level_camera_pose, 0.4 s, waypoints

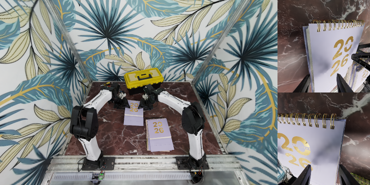R 33 713 396, -50 87 -3, 87 50 -1, 49. L -88 692 393, 52 86 0, 86 -52 0, 47. Camera 797, 1 78 62, 100 -1 0
R508678349450587497587550499049 L478673348552586500586448500047

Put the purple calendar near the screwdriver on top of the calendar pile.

R511658341442581499581559502049 L490657340560580499580440494047
